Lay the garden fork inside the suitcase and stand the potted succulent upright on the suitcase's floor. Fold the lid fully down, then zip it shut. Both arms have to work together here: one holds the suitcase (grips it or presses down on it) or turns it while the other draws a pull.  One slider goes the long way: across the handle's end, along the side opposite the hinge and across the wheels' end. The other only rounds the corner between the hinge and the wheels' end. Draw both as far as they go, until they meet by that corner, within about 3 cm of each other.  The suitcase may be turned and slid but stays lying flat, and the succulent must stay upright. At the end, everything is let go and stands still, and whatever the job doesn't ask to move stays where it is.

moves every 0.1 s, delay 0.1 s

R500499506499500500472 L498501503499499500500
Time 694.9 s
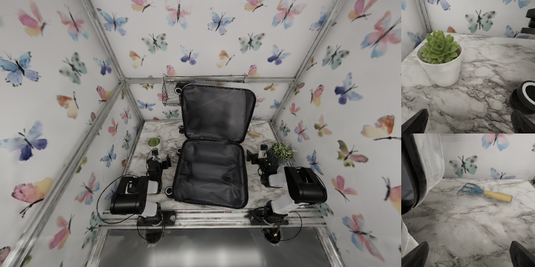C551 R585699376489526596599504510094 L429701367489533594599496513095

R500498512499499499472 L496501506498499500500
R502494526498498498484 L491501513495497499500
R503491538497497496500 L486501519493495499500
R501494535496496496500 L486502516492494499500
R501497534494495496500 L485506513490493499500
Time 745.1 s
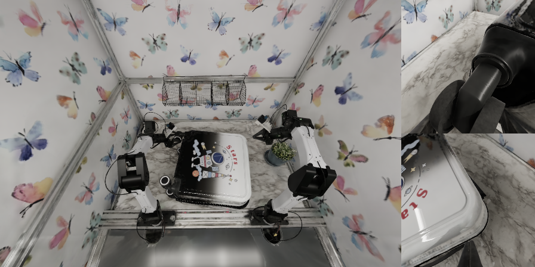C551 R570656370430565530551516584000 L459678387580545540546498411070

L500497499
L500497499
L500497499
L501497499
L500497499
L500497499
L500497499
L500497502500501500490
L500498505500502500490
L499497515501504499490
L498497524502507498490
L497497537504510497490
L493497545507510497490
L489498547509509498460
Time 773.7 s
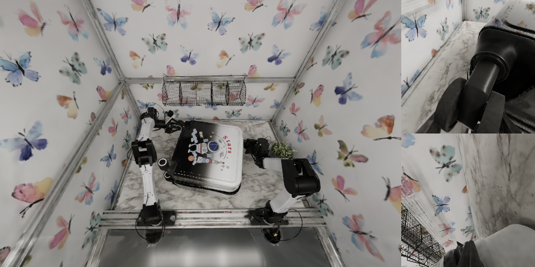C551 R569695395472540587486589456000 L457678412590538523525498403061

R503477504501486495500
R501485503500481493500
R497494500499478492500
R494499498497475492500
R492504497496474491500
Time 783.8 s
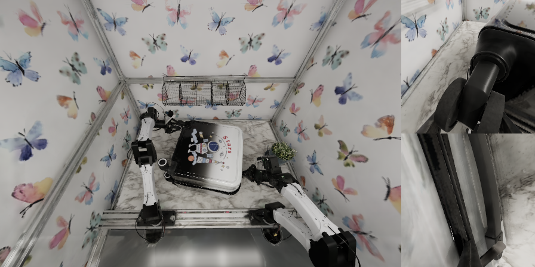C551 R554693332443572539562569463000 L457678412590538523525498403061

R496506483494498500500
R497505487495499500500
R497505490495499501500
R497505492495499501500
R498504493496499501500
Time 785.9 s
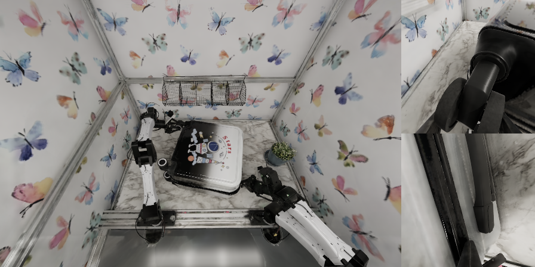C551 R551695319447571546562570464000 L457678412590538523525499403061

R499498491503507491500
R499496494504507489500
R503492501507511487500
R507489508512515486500
R510488512516516486500
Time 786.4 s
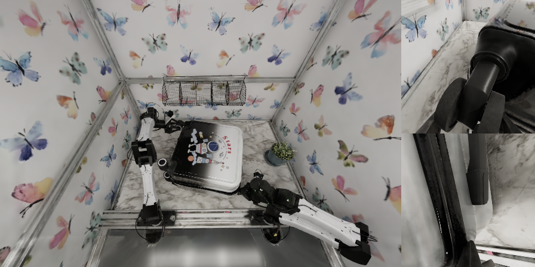C551 R547698309455580540575558468000 L457678412590538523525499403061

R510485515522514488500
R508481518526511491500
R506479519529508493500
R504478520530506495500
R502478520531504496500
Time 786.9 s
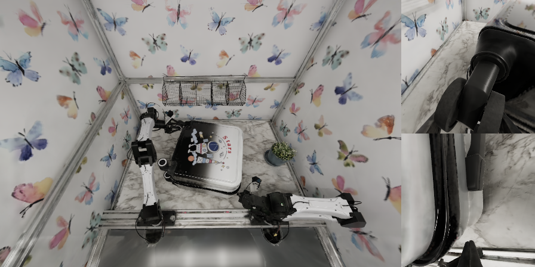C551 R547700305466579552585549481000 L457678412590538522525497403061

R501479520531502497500
R500480519532501498500
R499480518532499499500
R498480517532498500500
R497479516532498501500
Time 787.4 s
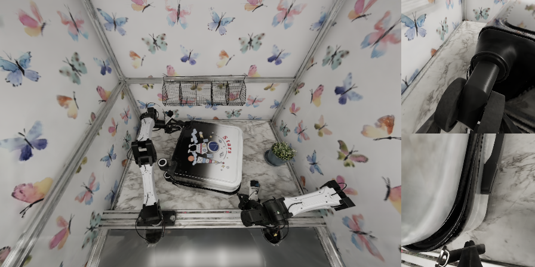C551 R547700304466567565590543504000 L457678412590538522525497403061

R496478515532498501500
R494477514532497501500
R493477512532496501500
R491476511531495501500
R489475509530495500500
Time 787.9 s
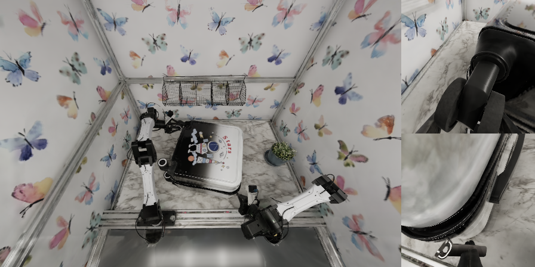C551 R546701304463554575592531523000 L457678412590538522525497403061

R487475507529495500500
R485475506529496498500
R484475505528496496500
R482474504525497494500
R479472501522497493500
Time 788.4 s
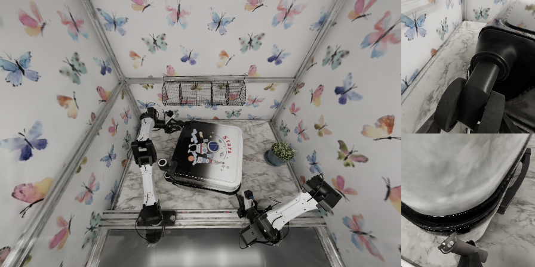C551 R544702304466541584593505536000 L457678412590538522525497403061

R477471501519499491500
R478472501518499488500
R478473503516501486500
R480476505513502484500
R481479506510504483500
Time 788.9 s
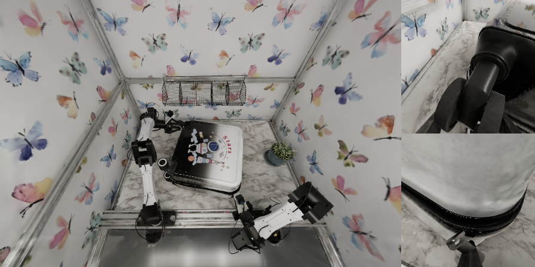C551 R538700302475539589593483533000 L457678412590538522525497403061

R482481506508506482500
R483482507507506483500
R484483508506505485500
R486484509506504487500
R489484509506502490500
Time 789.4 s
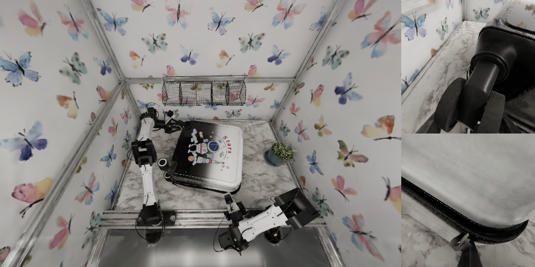C551 R534699302494545589591466524000 L457678412590538522525497403061

R488484509507499493500
R487484510507497495500
R484485510508496496500
R484485510508496497500
R486485509509496498500
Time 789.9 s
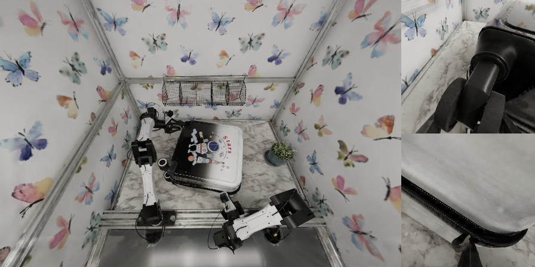C551 R532699302499547588588459523000 L457678412590538522525497403061

R488485509509496500500
R488485509509496501500
R488485509509496501500
R488485509509497502500
R489485508508497502500
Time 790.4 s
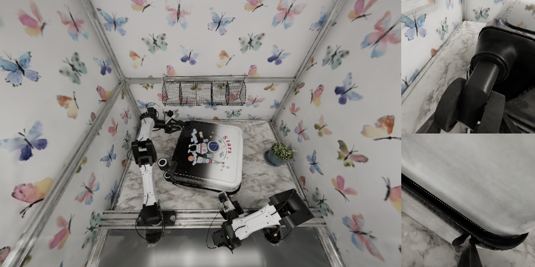C551 R532699303499547588587457523000 L457678412590538522525497403061

R490486507508496502500
R493487507508496501500
R494488506508496501500
R495490505507497501500
R497492505505498501500
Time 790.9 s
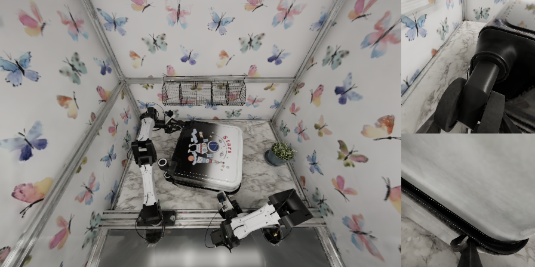C551 R529697304497543590588458523000 L457678412590538523525498403061

R498494503504498500500
R500496502
R501498502 L501500498
R502499501 L501500498
R502500501 L501500498
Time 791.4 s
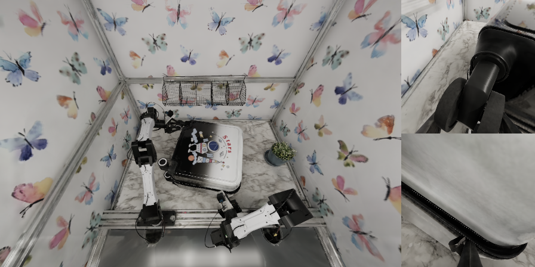C551 R529696304495540591587458523000 L457678413590538523525499403061

R502500501 L500500498
R502500501 L500500498
R502500500 L500500498
R502500500 L501500498
R502500500 L500500498
L500500498
R502500500
R496501502501501501500
R490501504501502503500
R480501506502502507500
R470501508503501512500
R463501508503500517500
R458502507504499522500 L501500498
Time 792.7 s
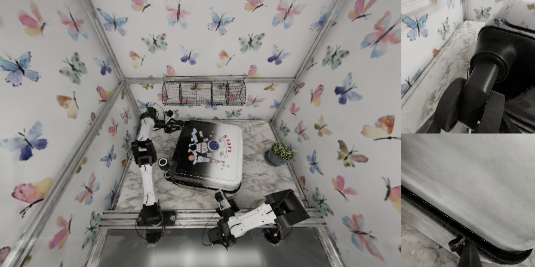C551 R524695306494537593589460521000 L457678413590538523526499403061

R455502507504499524500 L502500498
R455502506504499525500 L502500498
R463501504502500521500 L502500498
R465501503501500520500 L502500498
R467501502500501518500 L502500497
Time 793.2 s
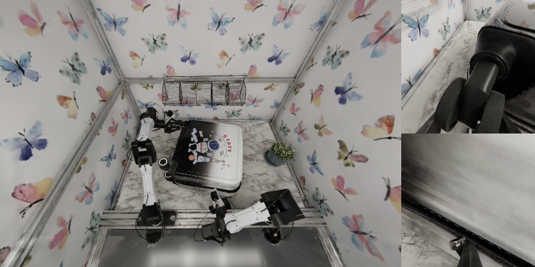C551 R514696309487529595595475521000 L456678413589538524526499403061

R468502501500501518500 L502500497
R470502501499501517500 L502500497
R475502500498501515500 L502500497
R476502499497500514500 L502500497
R476503499497501514500 L502500497
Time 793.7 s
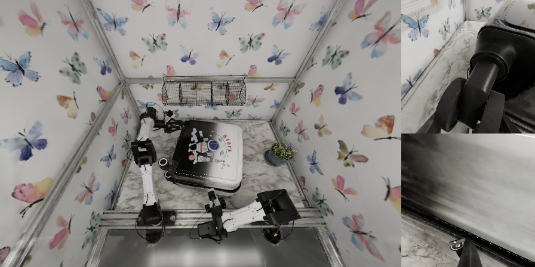C551 R509695310484525596596483520000 L456678413589538524526499403061

R476503499497501514500 L502500497
R475503499497501514500 L502500497
R478504499496500513500 L502500497
R481504498496500511500 L502500497
R483504497496500510500 L502500497
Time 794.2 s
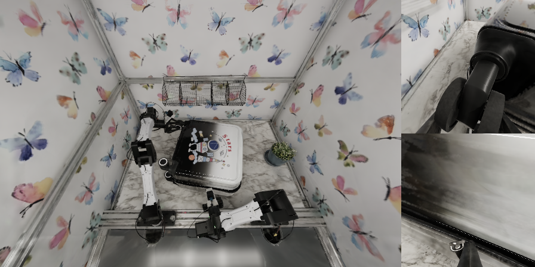C551 R506695311483522596598489519000 L456678413589538524526499403061

R485504497495500509500 L502500497
R486504497495500508500 L502500497
R486504497495500508500 L502500497
R487504497495500508500 L502500497
R489504496496499507500 L502500497
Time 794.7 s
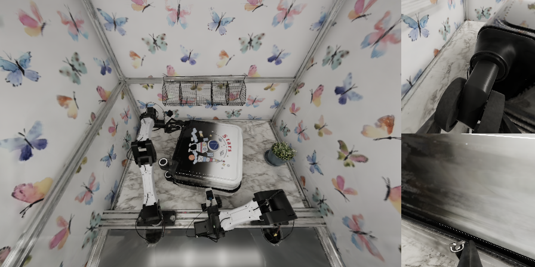C551 R504695311483522596598492519000 L456678413589538524526500403061

R493504496496499505500 L502500497
R495505496497499502500 L502500497
R498505497497499500500 L502500497
R499504497 L502500497
R500504498 L503500497
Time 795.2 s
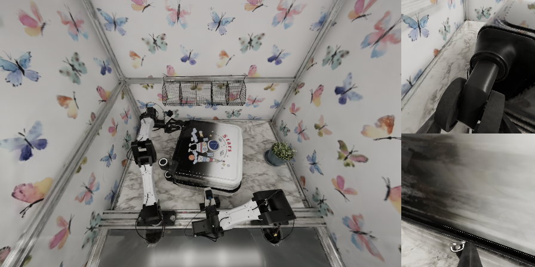C551 R502695311483523596598498518000 L456678413589538524526500403061

R501502498 L502500497
R501501499 L502500497
L502500497
L503500497
L502500497
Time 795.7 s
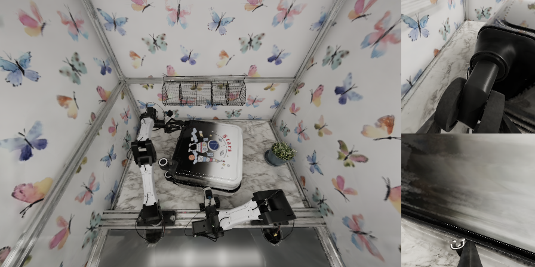C551 R502696311482525595598498519000 L456678413589538524526500403061

R501500500501497495500 L501500497
R502500501502495490500 L500500497498499500490
R503500502503493487500 L499500497
R503496503504492486500 L499500497
R506493506504492487500 L495500497499496501490
R508492508504492487500 L491500496499494502490
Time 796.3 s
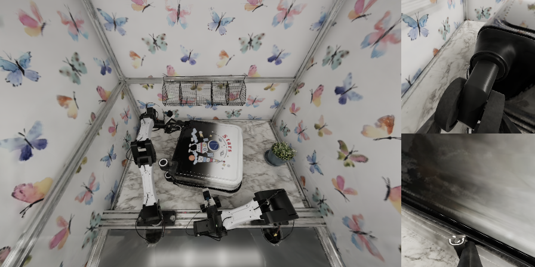C551 R503698311479525594595482526000 L456678412589538524526499404061

R513493511504491487500 L486500495498491503490
R516493515504491487500 L483500497498490504490
R519493520503492494500 L479500497498487504490
R521492525501494499500 L476500496498485505490
R523492528499498507500 L475500495498483505490
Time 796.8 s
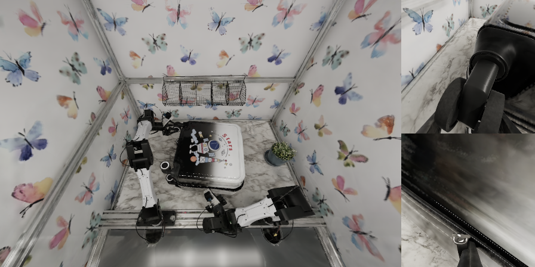C551 R508698311468528590585467541000 L453678408586540531534499406061

R524491530498501512500 L475500495497483506490
R523490530498505514500 L476500494497483505490
R523490529499507514500 L478500494497483505490
R523489529500509512500 L480500492497483504490
R523489528501510511500 L481500490496483504490
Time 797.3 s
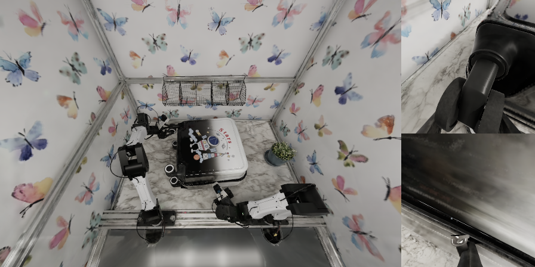C551 R518699320466530589587473543000 L444678403575547547553500415060

R523489528501510510500 L483500489496483503490
R522488528501510509500 L484500488495483502490
R522488527501509509500 L486500487495483502490
R521489527501509508500 L487500486495483502490
R520489526502508508500 L488500485495483501490
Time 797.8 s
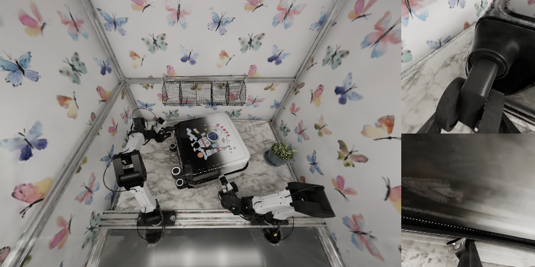C551 R528699330476530592591475532000 L439678396562553558568501426060

R519490526502506508500 L489500484495483501490
R517489526502503508500 L490500484495483501490
R516489525502501508500 L491500483495483501490
R514488525502497508500 L493500483496482501490
R513488525502493508500 L494500483496482501490
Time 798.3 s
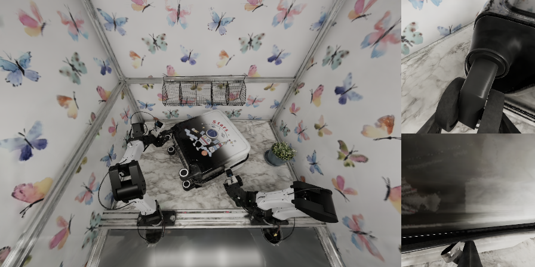C551 R536699339483530594593475525000 L437678388550558564578501438060

R511488525502489508500 L495500483496482501490
R508487524503485508500 L496500484495482500490
R505486523504482507500 L497501483495482500490
R502485522505479507500 L497501483495481500490
R499483521505477507500 L498501482495481500490
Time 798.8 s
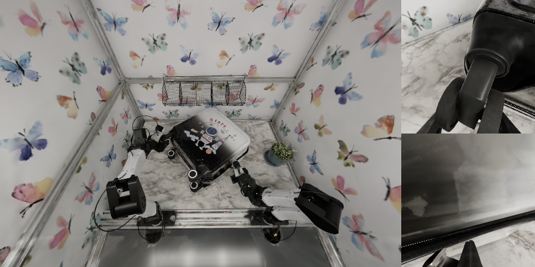C551 R548701351477535591592478532000 L438677378535563569588502453060

R496482521506476507500 L498501482495480499490
R494482520506475507500 L499501481495480499490
R492481521507475506500 L500501481495479498490
R491477523508474506500 L501501481494478498490
R491474524510474506500 L501501481494477498490
